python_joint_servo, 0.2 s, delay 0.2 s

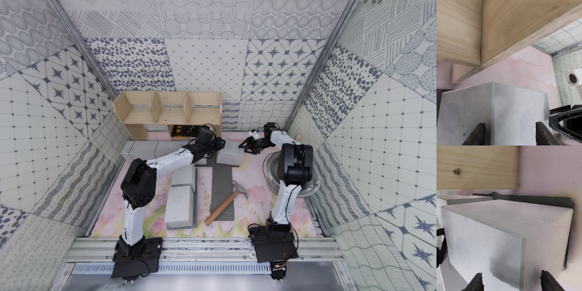R joints -11 115 87 -49 -51 8, 436 -244 123, 25 75 -61, -7 -62 -79, 48. L joints -43 122 96 -5 1 -49, 455 -111 162, 60 -59 -53, -14 -74 66, 42. Camera -75 -44 804, 63 -6 -78, -10 -100 0
right.servo_j([-0.192, 2.011, 1.519, -0.848, -0.895, 0.138])
right.gripper.move(0.048)
left.servo_j([-0.754, 2.133, 1.670, -0.080, 0.013, -0.852])
left.gripper.move(0.042)

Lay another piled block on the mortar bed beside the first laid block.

right.servo_j([-0.168, 2.043, 1.489, -0.914, -0.962, 0.137])
left.servo_j([-0.783, 2.170, 1.660, -0.076, 0.018, -0.862])
left.gripper.move(0.040)
